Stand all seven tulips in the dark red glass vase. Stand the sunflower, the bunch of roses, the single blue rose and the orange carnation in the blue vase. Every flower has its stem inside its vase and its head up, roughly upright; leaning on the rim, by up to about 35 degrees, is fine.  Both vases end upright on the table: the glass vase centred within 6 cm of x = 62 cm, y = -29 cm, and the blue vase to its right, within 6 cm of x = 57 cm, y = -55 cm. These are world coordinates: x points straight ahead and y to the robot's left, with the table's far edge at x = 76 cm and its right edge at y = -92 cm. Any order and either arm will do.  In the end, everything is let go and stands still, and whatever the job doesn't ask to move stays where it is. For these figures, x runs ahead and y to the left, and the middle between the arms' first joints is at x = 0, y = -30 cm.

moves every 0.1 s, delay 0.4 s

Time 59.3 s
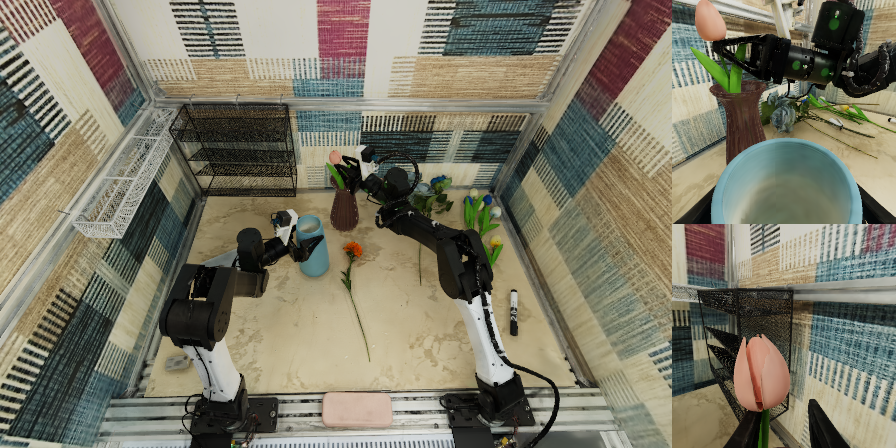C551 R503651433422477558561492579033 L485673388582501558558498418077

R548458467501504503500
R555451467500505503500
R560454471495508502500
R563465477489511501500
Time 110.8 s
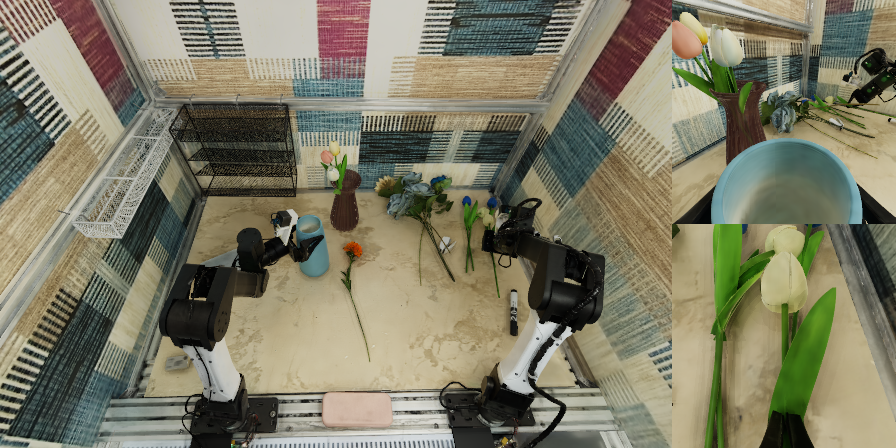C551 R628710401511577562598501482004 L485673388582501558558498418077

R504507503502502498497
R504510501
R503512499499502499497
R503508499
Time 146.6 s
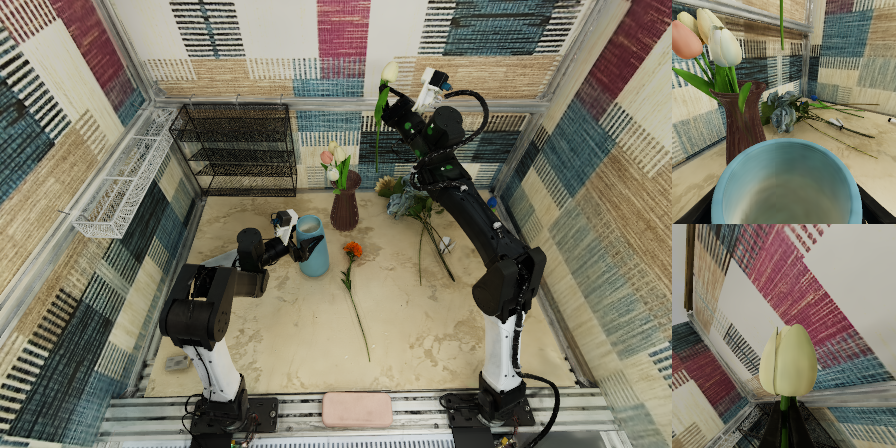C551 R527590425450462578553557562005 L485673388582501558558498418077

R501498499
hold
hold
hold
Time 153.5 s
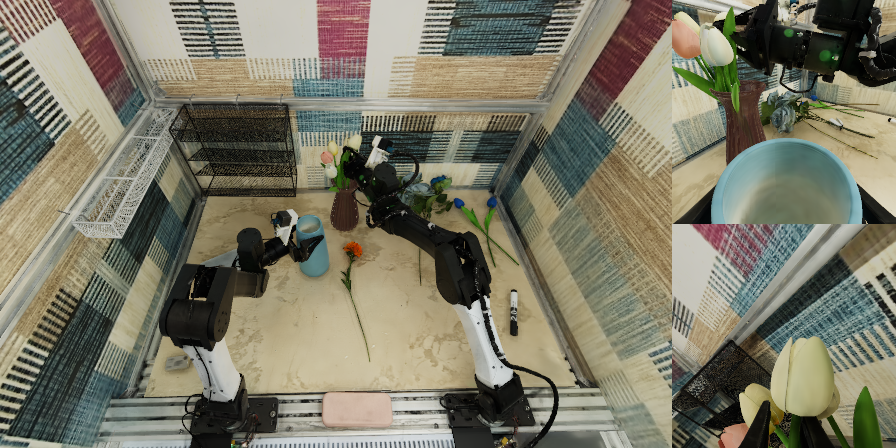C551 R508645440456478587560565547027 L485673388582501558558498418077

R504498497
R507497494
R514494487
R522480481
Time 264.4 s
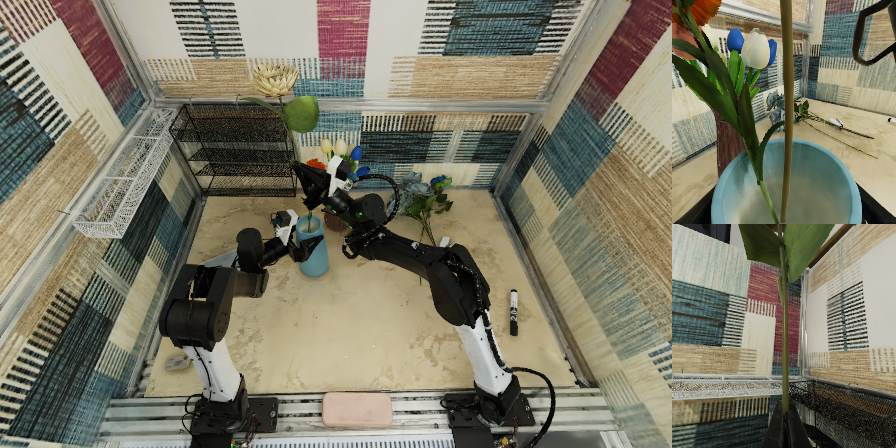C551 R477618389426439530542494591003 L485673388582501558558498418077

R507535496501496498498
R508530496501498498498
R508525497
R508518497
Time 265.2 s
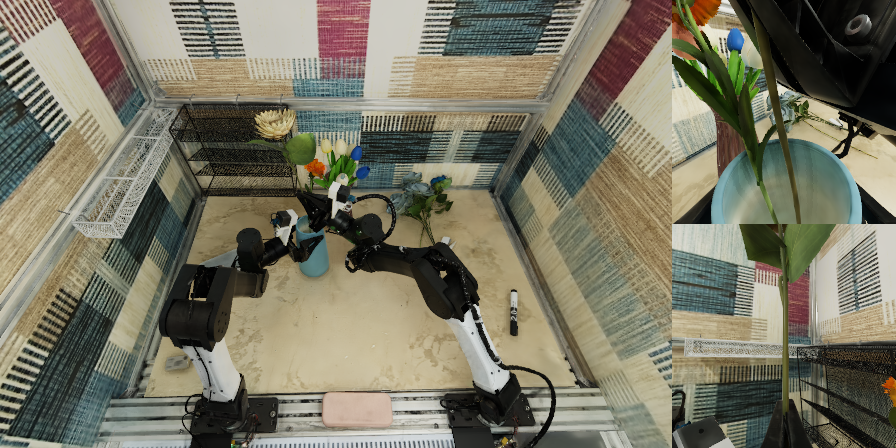C551 R477640390421445526534496594003 L485673388582501558558498418077

R506508500
R506508500
R506508500
R505507500
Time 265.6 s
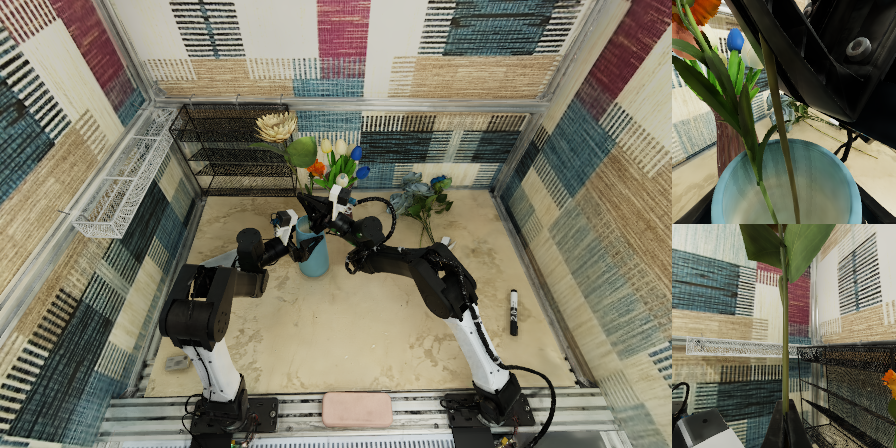C551 R477641389421444526534496594003 L485673388582501558558498418077

R503504500
R500501499
hold
hold
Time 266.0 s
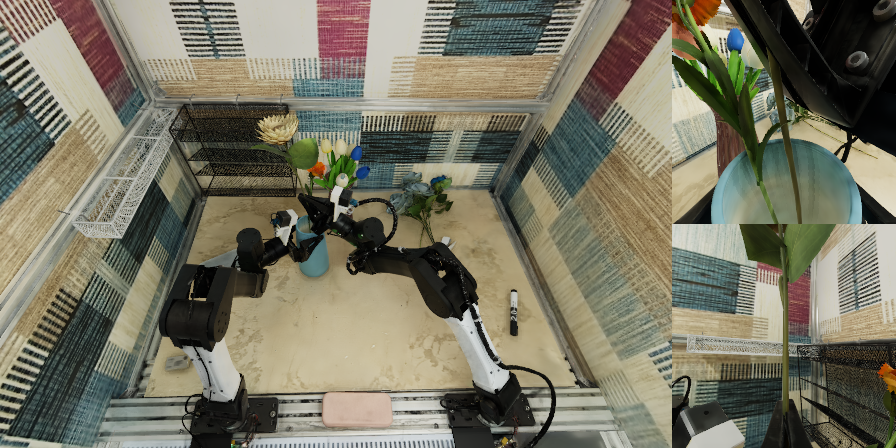C551 R478642389421445526534495594003 L485673388582501558558498418077

hold
hold
R500501499499500498508
R500502499498500497500
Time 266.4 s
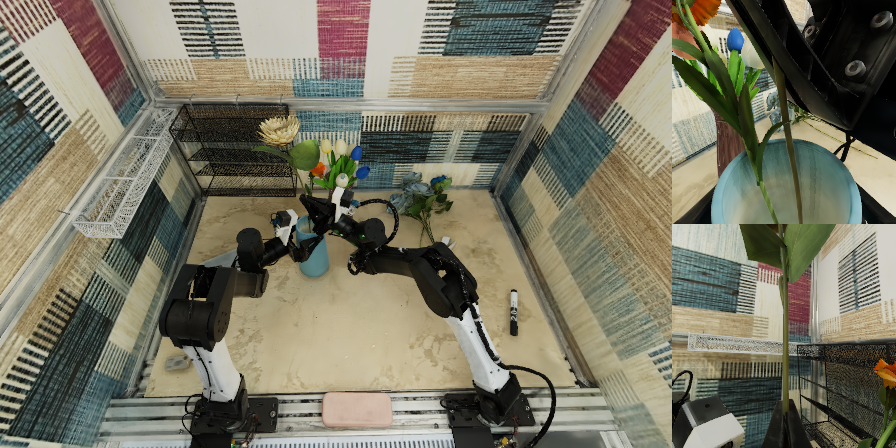C551 R479643389420445525533494594003 L485673388582501558558498418077

R501505499497500494500
R502503498497500492500
R504501497497500490500
R507495496498501488500
R507498496498501486500
R507501495498501486500
R507504495497500485500
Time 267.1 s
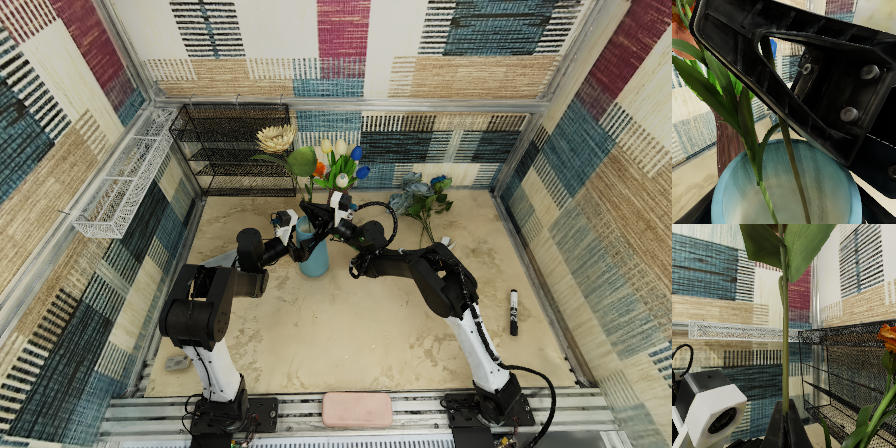C551 R478649389417451527532497595003 L485673388582501558558498418077

R507508495497500485500
R507507495497500486500
R507506495497500487500
R506502495498500490508
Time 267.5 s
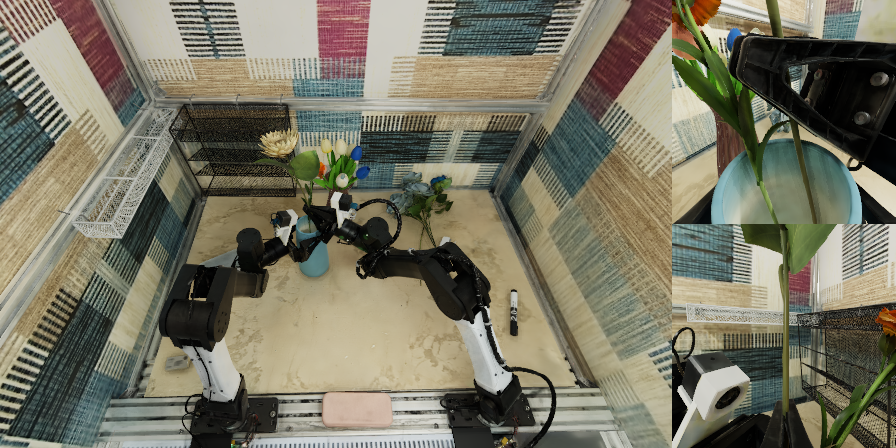C551 R480652388412462530533497594003 L485673388582501558558498418077

R505500495499500492500
R504497497499500494500
R503496497500500495500
R503495498500500496500
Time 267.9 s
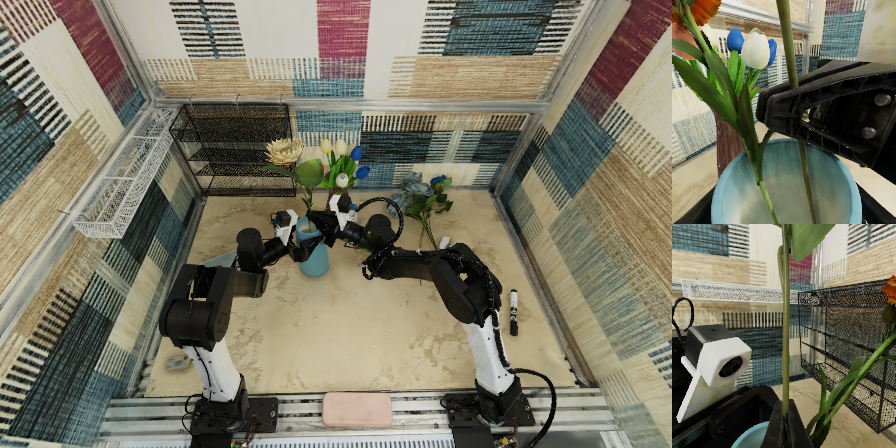C551 R482657387408475531533497594003 L485673388582501558558498418077

R503495498
R503495498
R503494498
R502493498
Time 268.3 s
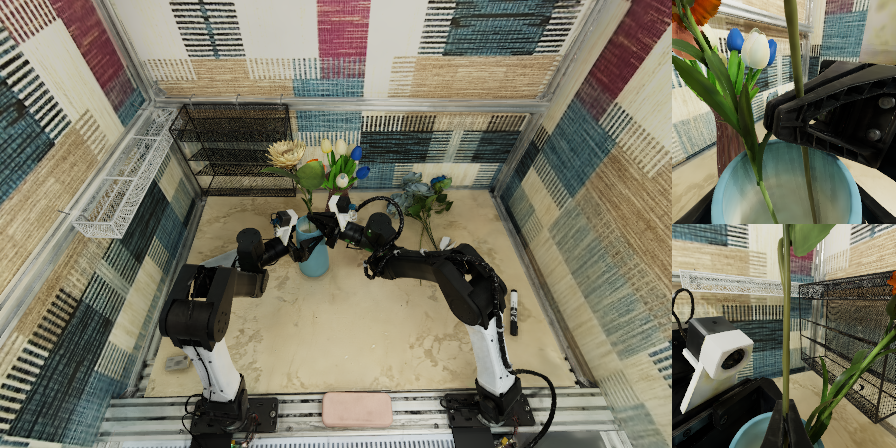C551 R482658387407479531533497594003 L485673388582501558558498418077

R502493499
R501492499
R501493500
R501493500
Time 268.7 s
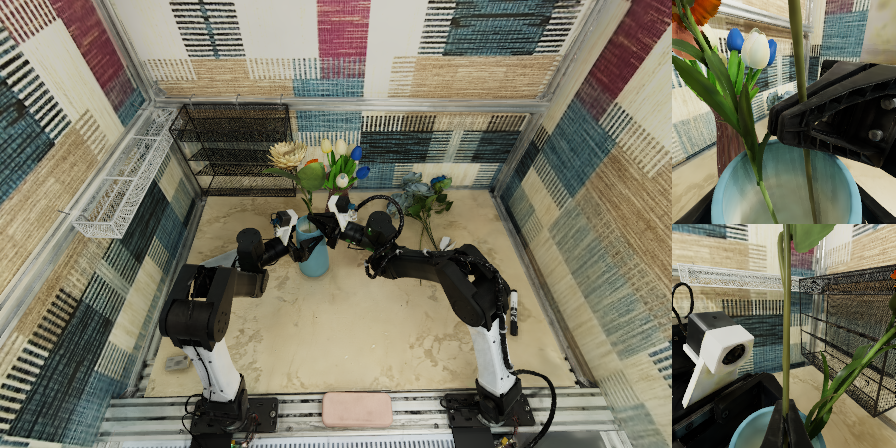C551 R483659386407483532533497594003 L485673388582501558558498418077

R501493500
R501493500
R501493500
R501495500
R500496500
R500497500
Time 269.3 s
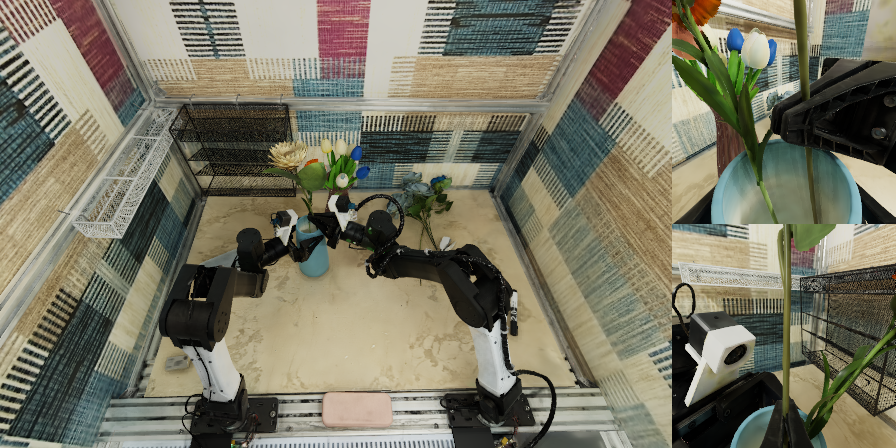C551 R483658386407483531532497595004 L485673388582501558558498418077

hold
hold
hold
hold
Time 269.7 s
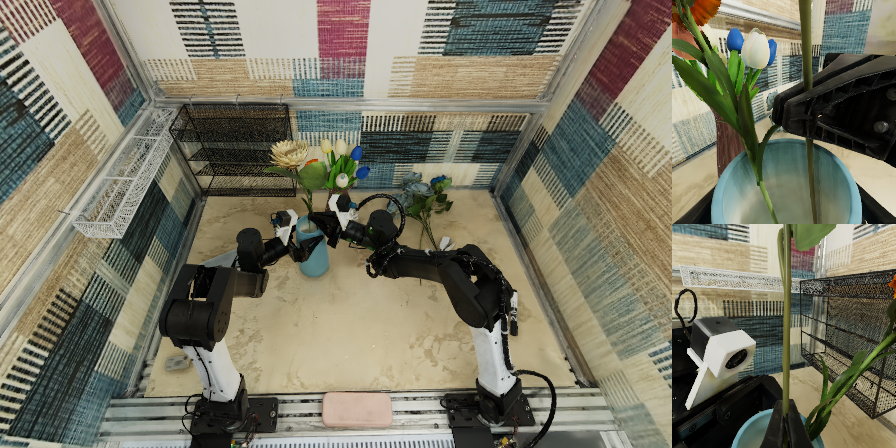C551 R483657386407482531532496594004 L485673388582501558558498418077

hold
R499501500500499500521
R499501500500499500521
R499501500500500500513
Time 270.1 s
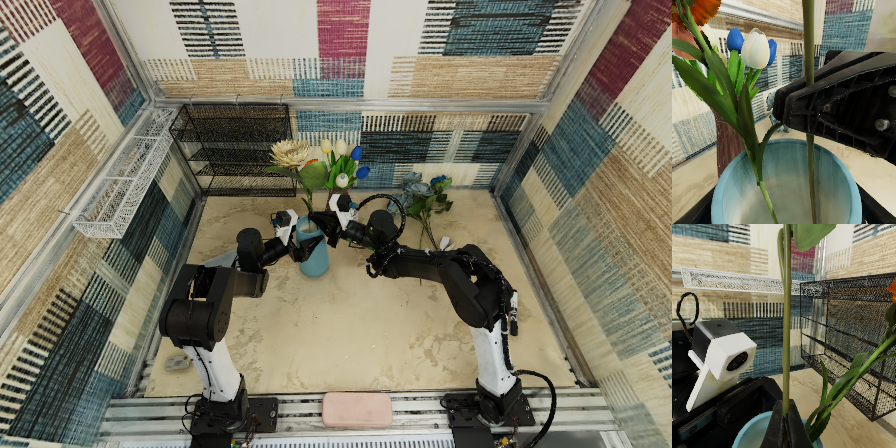C551 R483657386407481531533495594004 L485673388582501558558498418077

hold
R499502501
hold
R503501499
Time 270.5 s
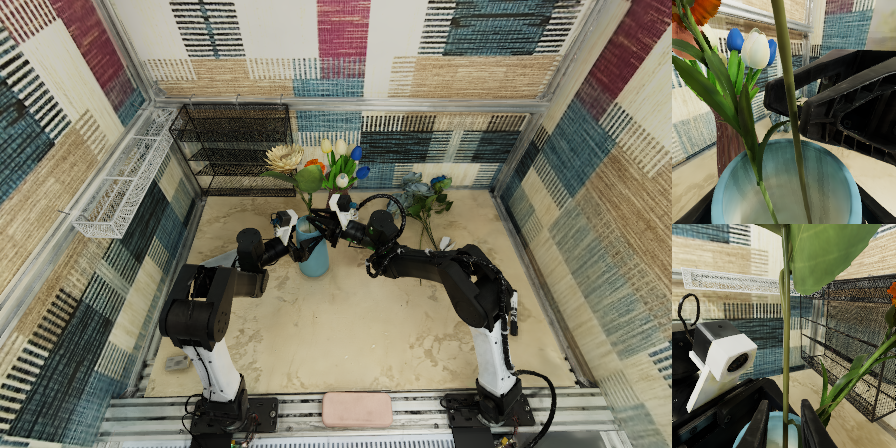C551 R483656386407481531532495594023 L485673388582501558558498418077

R507500497
R517498494
R526496491
R537491489499501500500
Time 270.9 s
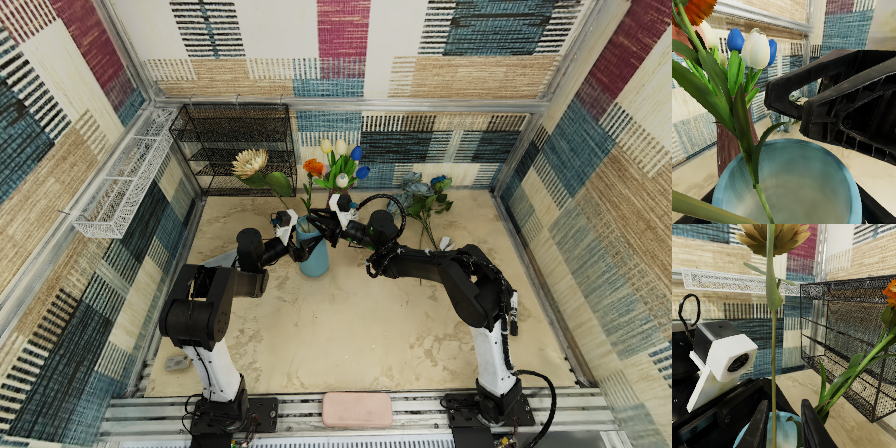C551 R483656386407481531532495594023 L484673388582501558558498418077

R543488487499501499500
R550490490497504497500
R554493493495506494500
R556501502491511489508
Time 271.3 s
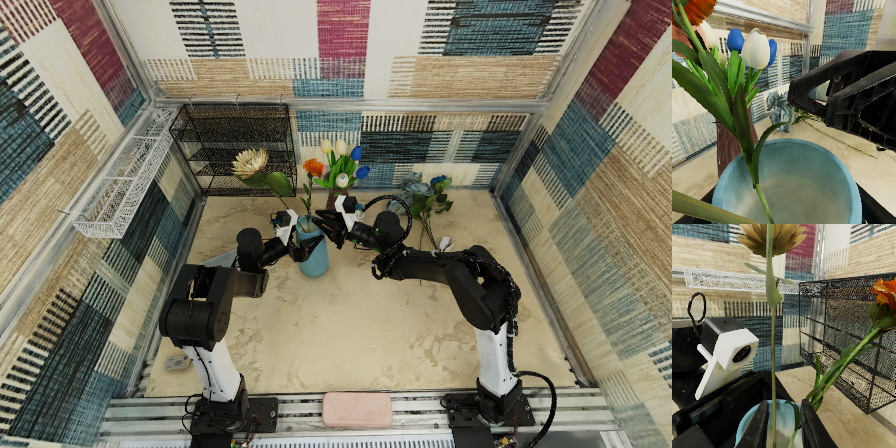C551 R488656385407482532533495594023 L484673388582501558558498418077

R556510509487514485508
R555519518483519480510
R556529525479523477506
R557537530476526474509
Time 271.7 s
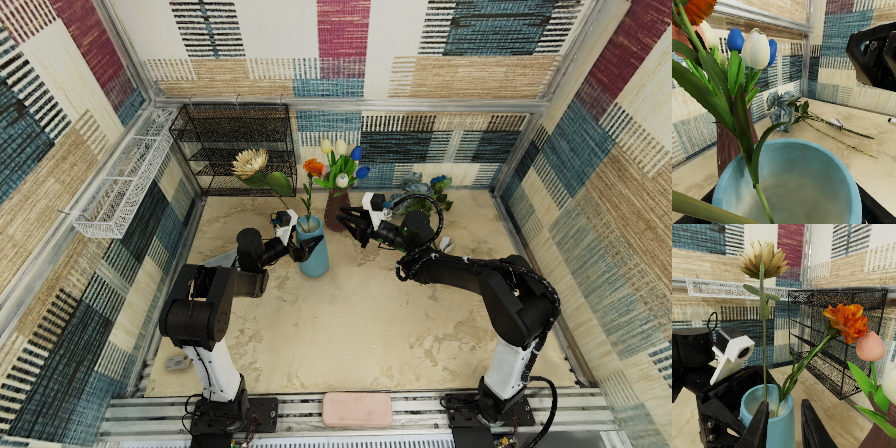C551 R505649382409483538539495592025 L484673388582501558558498418077

R560537534475528473506
R564538532476530472507
R568542528476530472500
R571550522477531472505
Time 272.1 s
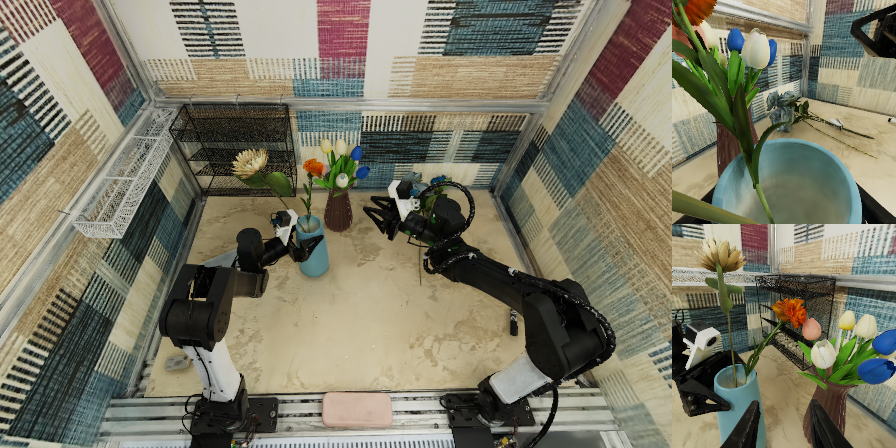C551 R523646387416499555555496584037 L484673388582501558558498418077

R574554519478531472500
R575561517479531472500
R577566517479531472500
R572571517479529474500
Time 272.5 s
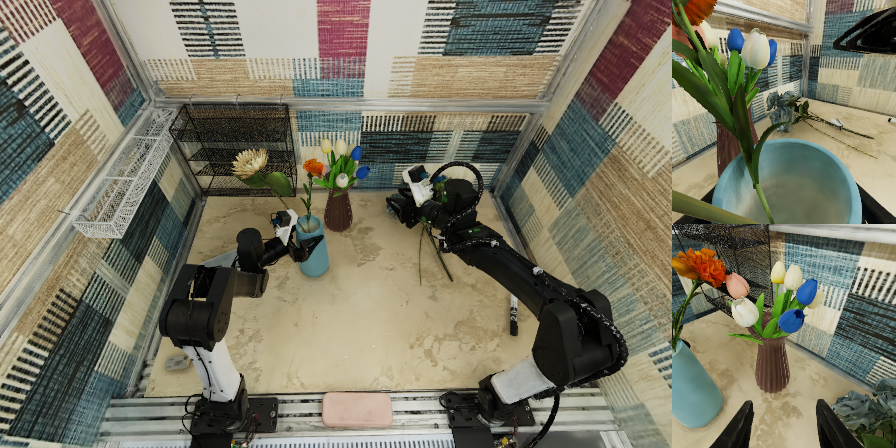C551 R541650398439527574576495565045 L484673388582501558558498418077

R568572515480527475500
R556565513482523479500
R547558512484519482500
R534547510487515486500
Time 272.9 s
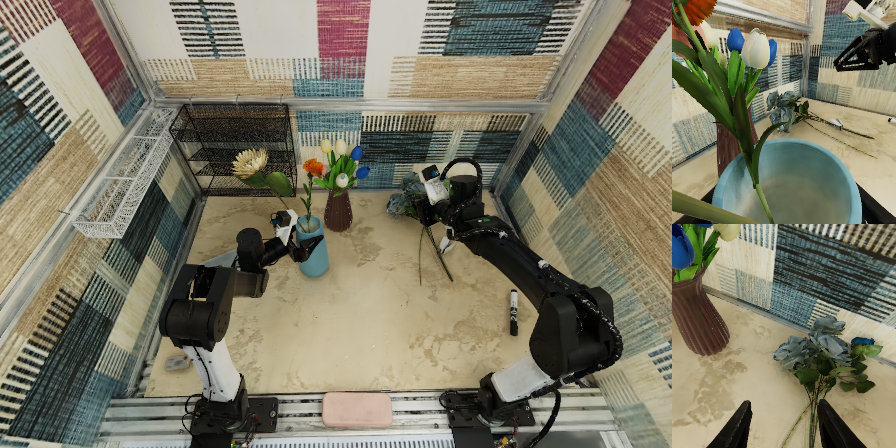C551 R563663404472550582590484540047 L484673388582501558558498418077

R525540509489511489500
R516532505491508492500
R511527503492505495500
R508520501493504496500
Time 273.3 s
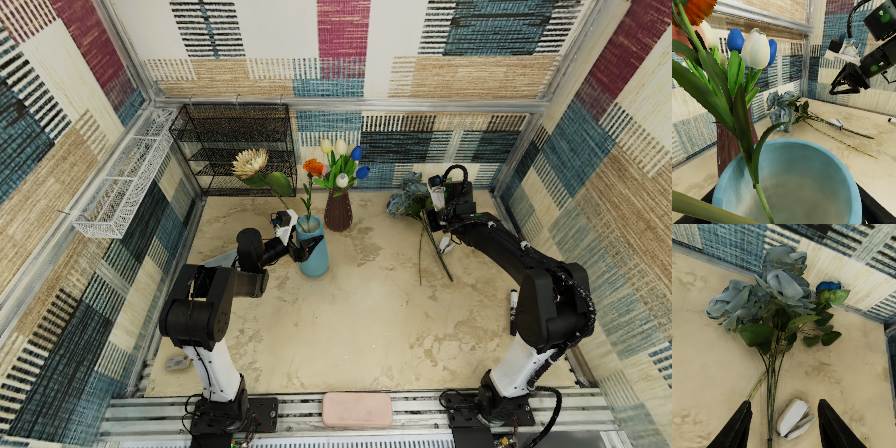C551 R578681409501566576593472523047 L484673388582501558558498418077

R506516499494503497500
R505514499495503498500
R505514498495502498500
R505514498495502499500
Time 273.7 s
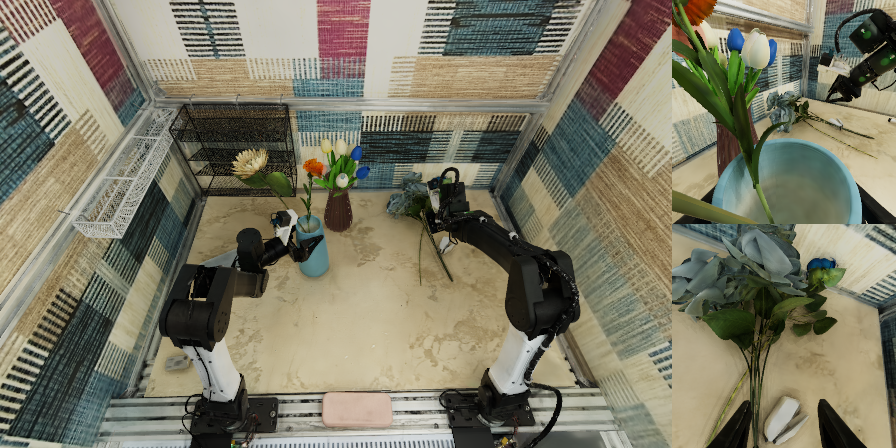C551 R582687412510569571593467519047 L484673388582501558558498418077

R504515498495502499500
R504513497496502499500
R503509497497502499500
R502503498
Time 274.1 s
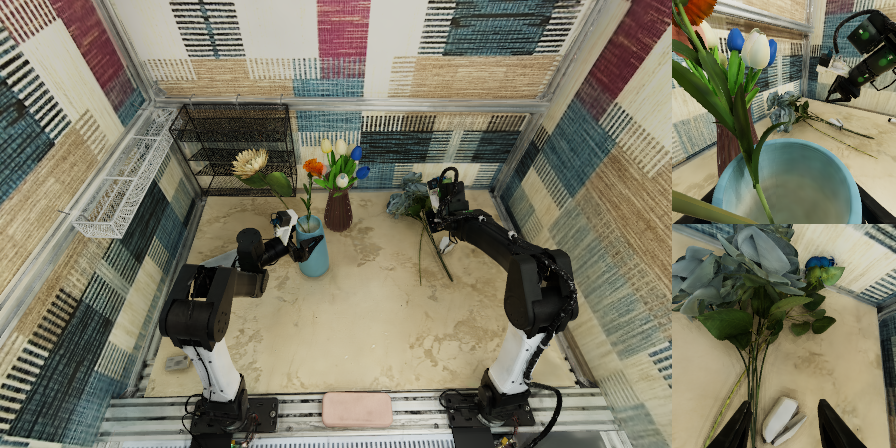C551 R582688412511570571592467519047 L484673388582501558558498418077

hold
hold
hold
hold
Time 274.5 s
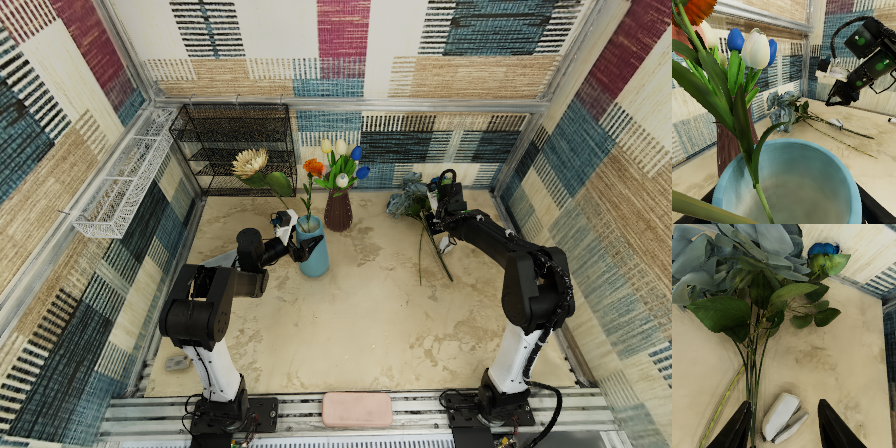C551 R583691412513572568592466519047 L484673388582501558558498418077

R498502504
R496504507501499500500
R491509514503499500500
R487511520504499500500
R483514528506499501500
R479514532507499501500
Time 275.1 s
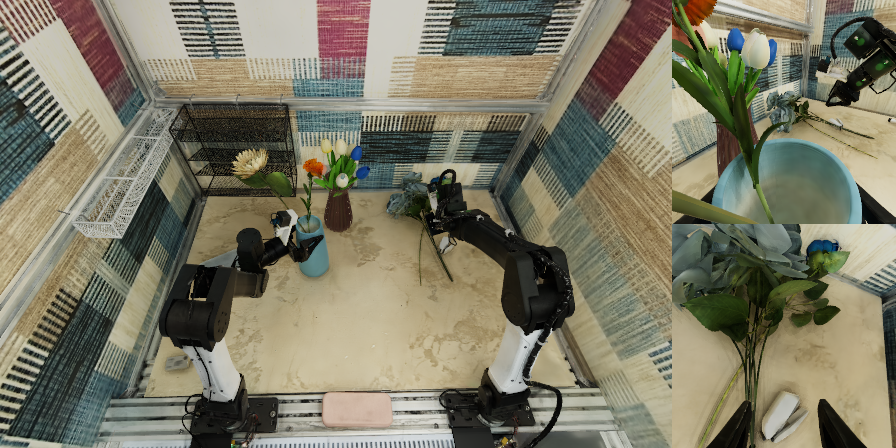C551 R583691412513573568592466518047 L484673388582501558558498418077

R481517528506499501500
R484519522505499501500
R492519514503499501496
R497519509501500500500
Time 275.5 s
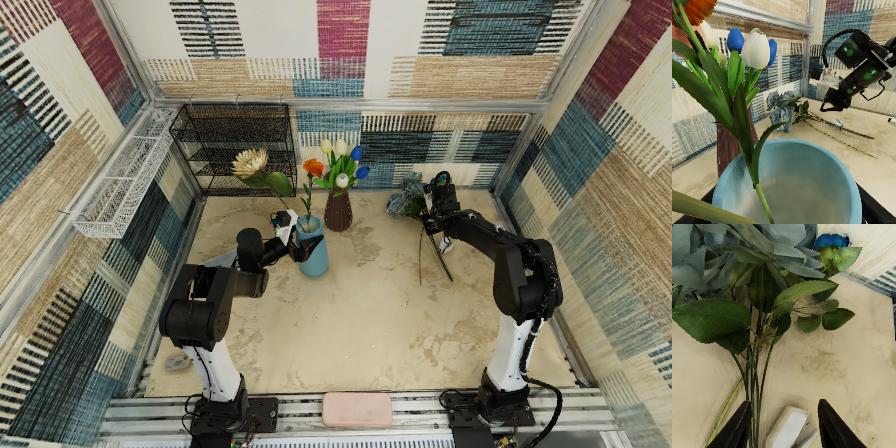C551 R582698417514573567592466518047 L484673388582501558558498418077

R498514506500499500500
R499512505
R498508504501499501500
R498505504
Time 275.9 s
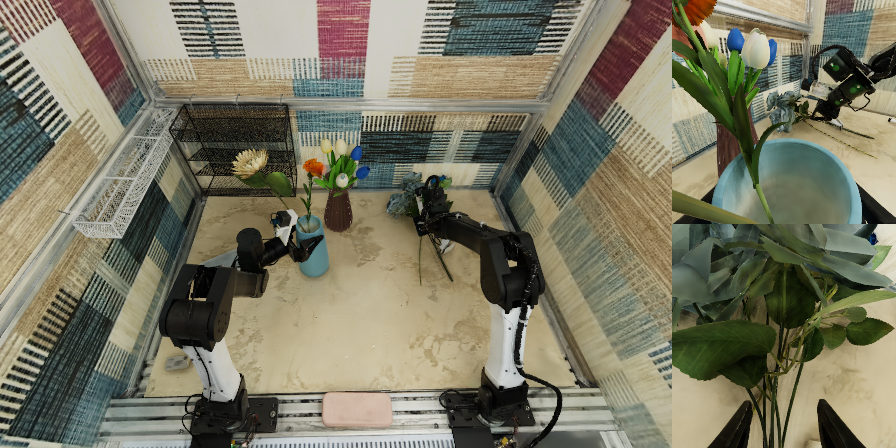C551 R579707422514573567592466518045 L484673388582501558558498418077

R499504504501499501500
R499504503
R499503503
R498501503
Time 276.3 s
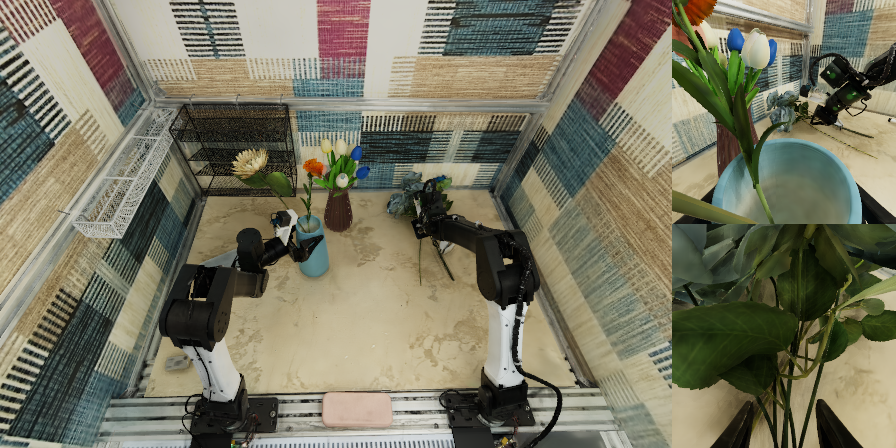C551 R579711422514574566592466519044 L484673388582501558558498418077

R498500503
R497500503
R497500503
R497500503
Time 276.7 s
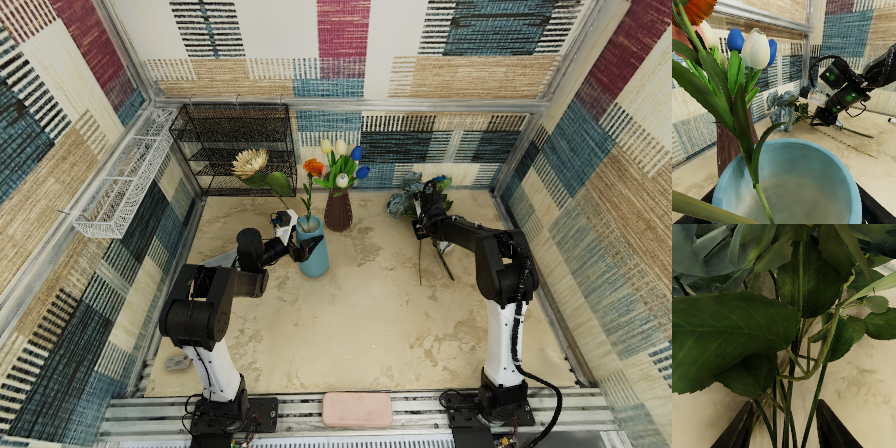C551 R579712422514575565592466519044 L484673388582501558558498418077

R498501502
hold
hold
hold
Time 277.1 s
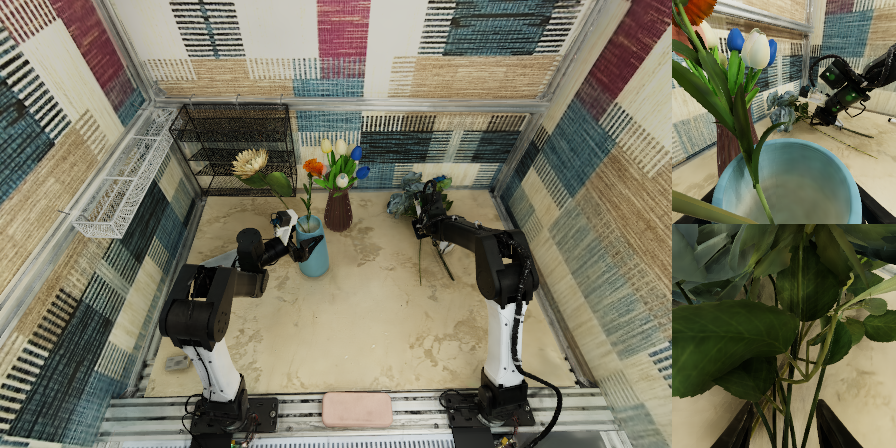C551 R579712422514574566592466518044 L484673388582501558558498418077

R500500499499499499460
R500500499499500499460
R500500499499500499467
R500501499499500499467
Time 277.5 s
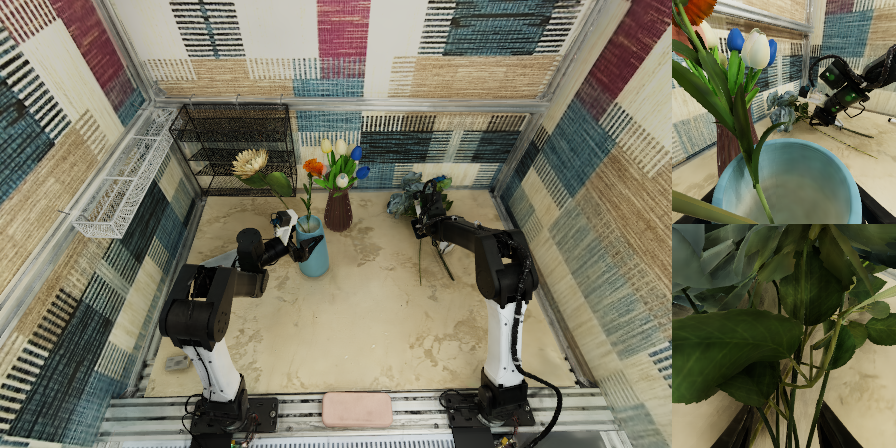C551 R578712423513574567592467519044 L484673388582501558558498418077

R500501499499500499467
hold
hold
hold
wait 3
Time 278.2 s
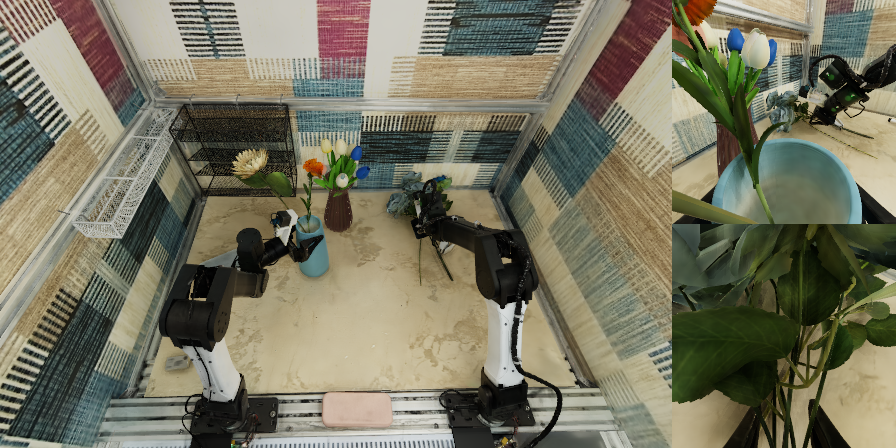C551 R578712423513573567592467519034 L484673388582501558558498418077

hold
R501501499
R501501499
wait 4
R501495500501500500490
R501490500502500500490
R500477501505500501490
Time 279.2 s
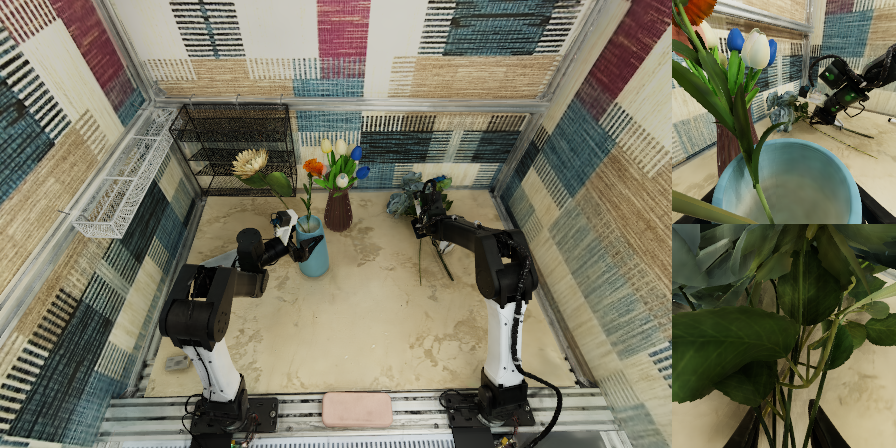C551 R578712423513574566592466519034 L485673388582501558558498418077

R500464502508500501490
R500451504510500501490
R499439505513500502490
R498439507514500503490
R498443508514500503490
R498457507511499503490
R498466506509499502490
R497470505509499502490
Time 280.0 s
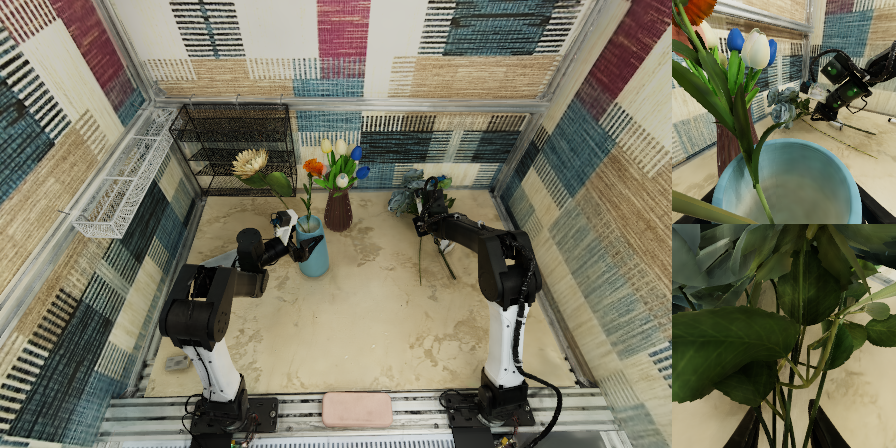C551 R579706423514572568592465518034 L485673388582501558558498418077

R496469506509499503490
R497469506509500503490
R497469506509500503490
R497472506509500503490
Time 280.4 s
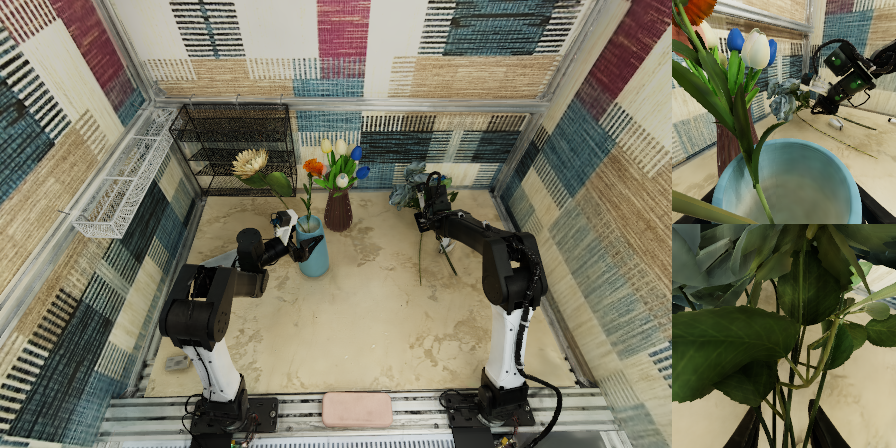C551 R579702423514570570592464517034 L485673388582501558558498418077

R498479505507500502490
R498490504504500502490
R498501501
R499506500
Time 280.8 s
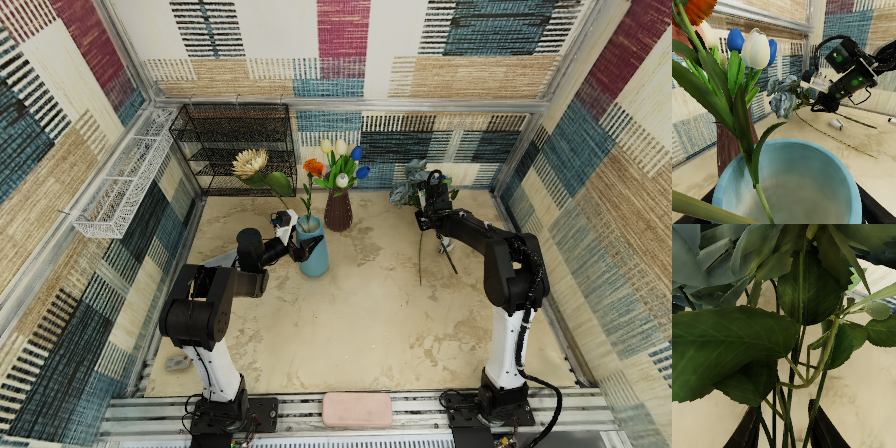C551 R579698423514568572592464516034 L485673388582501558558498418077

R499506500
R499506500
R499505500
R499505500
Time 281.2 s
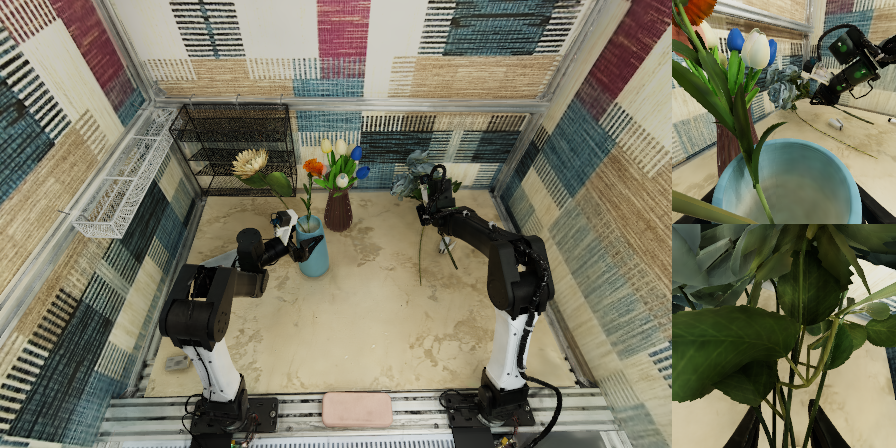C551 R579692425513564576592465514034 L485673388582501558558498418077

R500505500
R500505500
R500505500
R500505500
R501501498502500500490
R501497496504500501490
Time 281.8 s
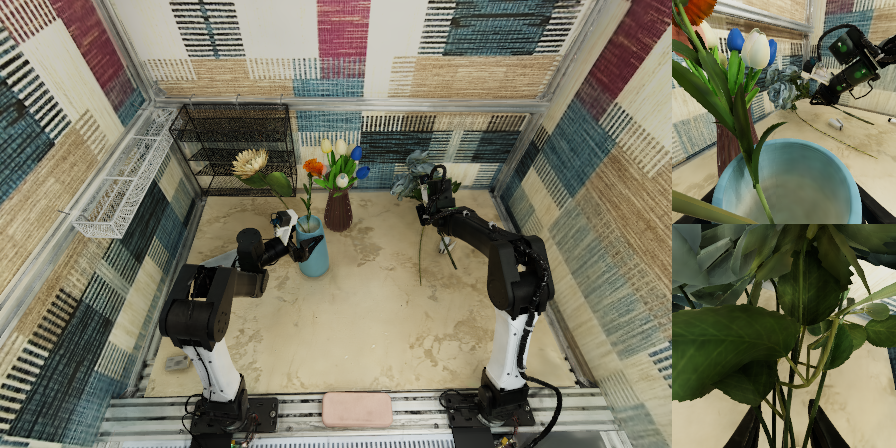C551 R579693425512564576593465514034 L485673388582501558558498418077

R502488493508499503490
R503471492514499505490
R504448489524499507490
R506430488532500509490
R508419484539501511490
R509416481543501512490
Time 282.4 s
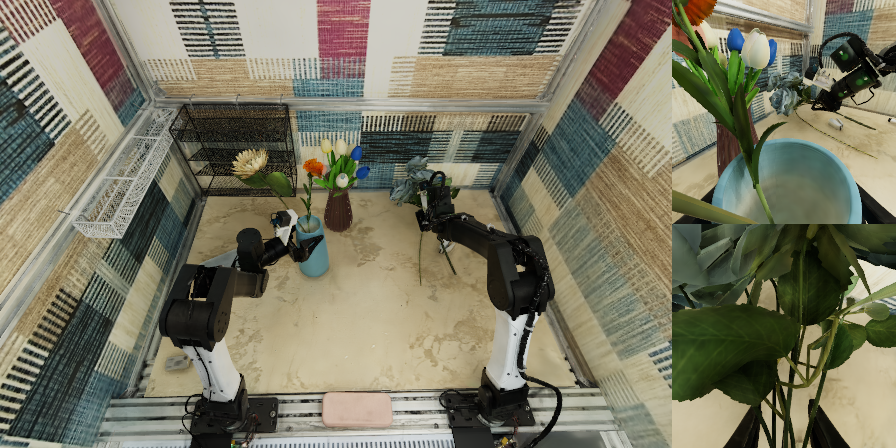C551 R579698422511565575593466515034 L485673388582501558558498418077

R510416475545500513490
R510415470546499513490
R505410469544498513490
R500405469542496513490
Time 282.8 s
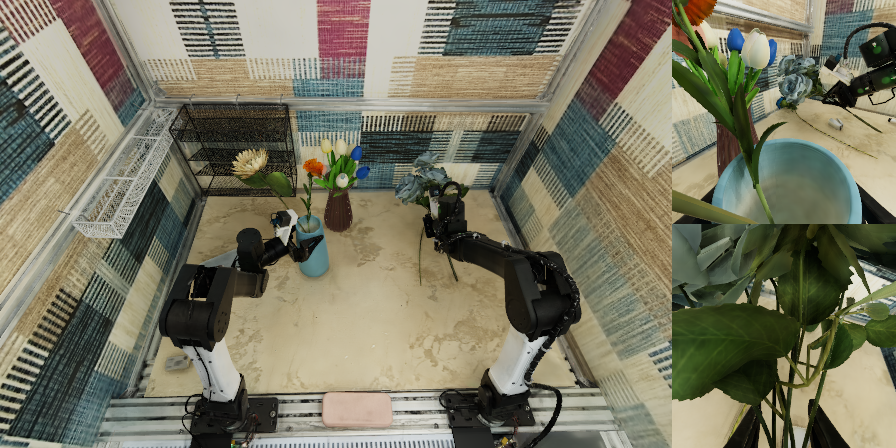C551 R581688413507548587595470508033 L485673388582501558558498418077

R491400471537494512490
R484402470532492512490
R475405474524489511490
R466412476517486510490
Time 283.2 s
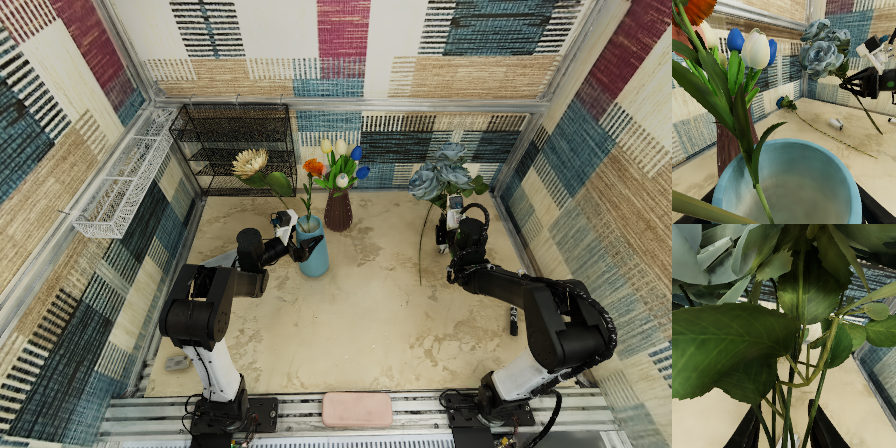C551 R584673402504516599598480500033 L485673388582501558558498418077

R460416481511483508490
R457417485507483507490
R452426485504482506490
R448437485501481505490
